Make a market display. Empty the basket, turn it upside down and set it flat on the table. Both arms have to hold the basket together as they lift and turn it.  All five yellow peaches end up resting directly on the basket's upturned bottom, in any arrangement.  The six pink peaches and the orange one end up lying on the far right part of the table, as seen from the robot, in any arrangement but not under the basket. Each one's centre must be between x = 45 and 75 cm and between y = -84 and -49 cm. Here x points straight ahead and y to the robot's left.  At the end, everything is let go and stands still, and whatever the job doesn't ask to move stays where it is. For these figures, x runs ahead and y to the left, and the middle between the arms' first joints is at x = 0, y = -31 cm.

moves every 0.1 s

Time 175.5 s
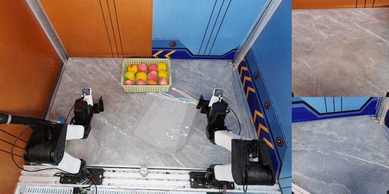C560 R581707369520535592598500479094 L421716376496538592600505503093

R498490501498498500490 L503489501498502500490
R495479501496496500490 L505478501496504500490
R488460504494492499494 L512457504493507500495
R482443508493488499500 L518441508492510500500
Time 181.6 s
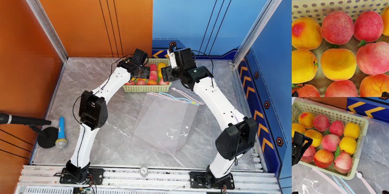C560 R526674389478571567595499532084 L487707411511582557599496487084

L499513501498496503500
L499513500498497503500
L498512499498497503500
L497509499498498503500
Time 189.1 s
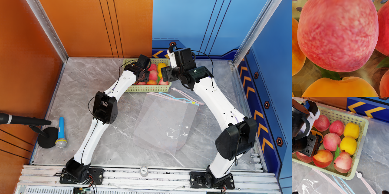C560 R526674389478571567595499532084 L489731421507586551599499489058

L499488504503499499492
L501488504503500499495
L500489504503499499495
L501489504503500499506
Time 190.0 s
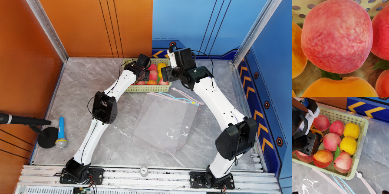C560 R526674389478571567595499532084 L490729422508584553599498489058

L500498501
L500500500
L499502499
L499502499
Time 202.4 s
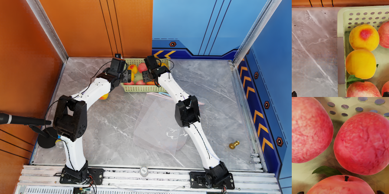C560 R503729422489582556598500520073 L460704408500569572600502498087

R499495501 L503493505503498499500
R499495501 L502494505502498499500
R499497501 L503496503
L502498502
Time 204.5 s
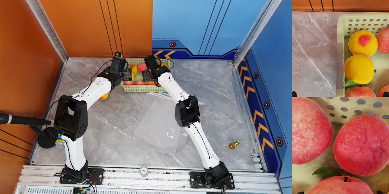C560 R503728423489582557598500520072 L461703409499568574600501500087

R499498500501499500495
R500497500501499500492
R500494500501500500492
R500492500501500500492
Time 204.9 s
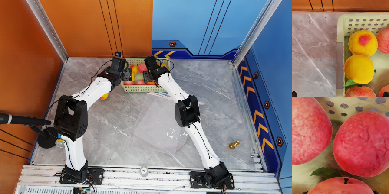C560 R503730423489582556598500520062 L461703409499568574600501500087

R500492500501500500492
R500492500501499500492
R500493500500499500492
R499494500500500500492
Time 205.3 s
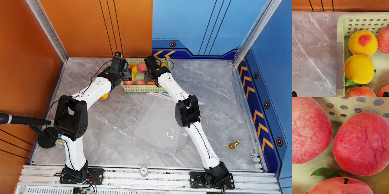C560 R503729422489582557598500520055 L461703409499568574600501500087

R499496500500500500492
R499500501500500500495
R500507499499500499495
R500507499499500499506
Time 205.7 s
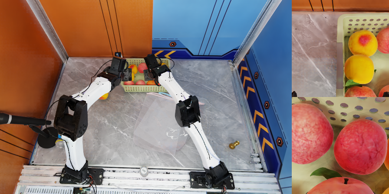C560 R503726423489581557598500520055 L461703409499568574600501500087

R499507500
R499507500
R499507501
R501510500
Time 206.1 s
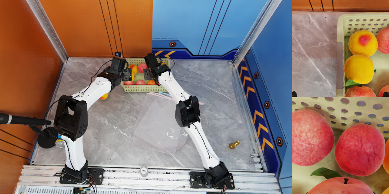C560 R503725423488581558598500520055 L461703409499568574600501500087

R501512499
R501510498
R501508498
R501505499
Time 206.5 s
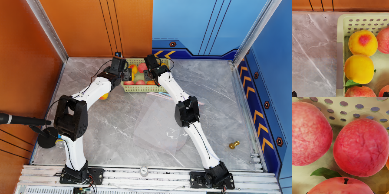C560 R503727423489581557598499519055 L461703409499568574600501500087

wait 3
R497492501502500501500
R494484501503500502500
R490474503506500503500
R487465504508500505500
R485455505510500506500
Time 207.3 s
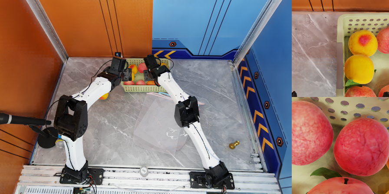C560 R503727423490581557598499519055 L461703409499568574600501500087

R483445505512500507500
R487434505513500508500
R491422506514501509500
R494428506513501508500
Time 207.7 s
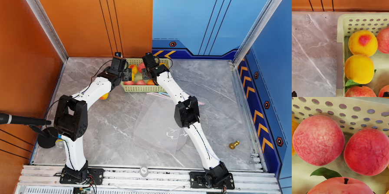C560 R500720423487578561598500520055 L461703409499568574600501500087

R495425506514502508500
R496424504514504507500
R497422503515505507500
R499417502516505507500
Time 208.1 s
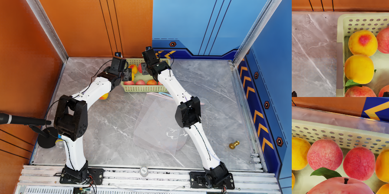C560 R500708424487572568598500518055 L461703409499568574600501500087

R514419503514507506500
R530420507513508505500
R542437509511508503500
R551453511508508502500
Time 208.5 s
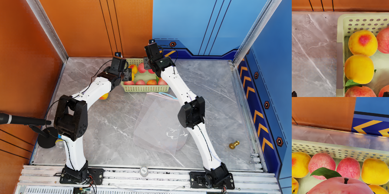C560 R506696425491568573599500513055 L461703409499568574600501500087

R554465513507508501500
R549466517510506503500
R544469516511505503500
R541467514512504503500
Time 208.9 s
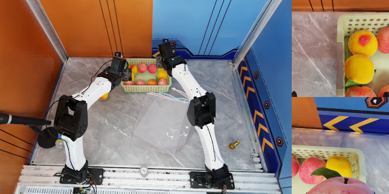C560 R524699428499569572600497504055 L461703409499568574600501500087

R527460513514502504500
R528457514515502504500
R530458514515501504500
R537461515514502504500
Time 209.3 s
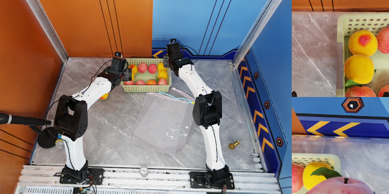C560 R535699430502566575600496500055 L461703409499568574600501500087

R531462513513502504500
R532462514513502504500
R531462512513501504500
R535463513513501504500
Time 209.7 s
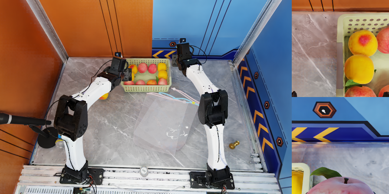C560 R547700433506564577600496496055 L461703409499568574600501500087

R527462510513501503500
R531461512513501503500
R532462512513501503500
R536463513514501503500
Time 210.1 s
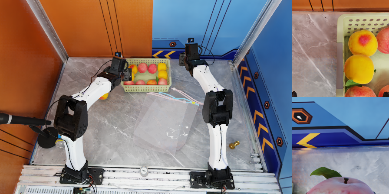C560 R558701436509561579600496492055 L461703409499568574600501500087

R529463511513501502500
R531464511513501502500
R531463512513501502500
R536467513513502502500
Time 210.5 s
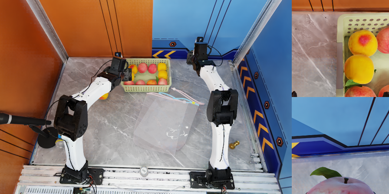C560 R570699438512557581599497487055 L461703409499568574600501500087

R528470510511501501500
R532474511511501501500
R533479512510501501500
R536482514510501501500
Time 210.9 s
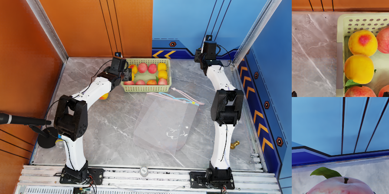C560 R580697440515553583599497484055 L461703409499568574600501500087

R529485513509501501500
R531488515509501501500
R531487516510501500500
R537484518511501500500
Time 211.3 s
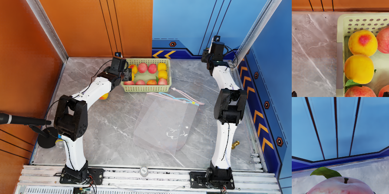C560 R593699442519551584598497479055 L461703409499568574600501500087

R529482515510501500500
R532483515510501500500
R533485515510501500500
R537487518511501500500
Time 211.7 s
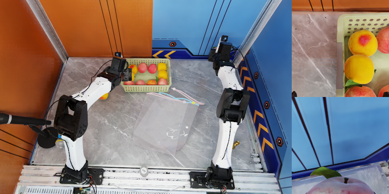C560 R604700445523547585597498475055 L461703409499568574600501500087

R529488514509500500500
R527497512506500500500
R524504512504499501500
R521505512503499501500
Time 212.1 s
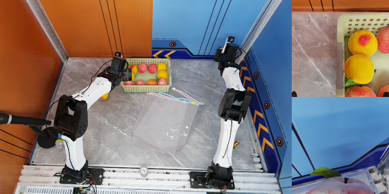C560 R614704448526545585596498472055 L461703409499568574600501500087

R516518509500498502500
R514526505497498502500
R508519504498498502500
R503517503498497502500
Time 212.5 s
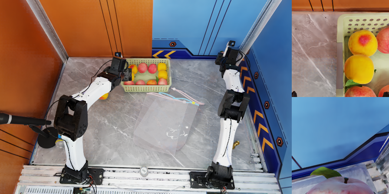C560 R619715449525550583596498471055 L461703409499568574600501500087

R500513503499497502500
R500505504
R500505504501498501500
R501504503
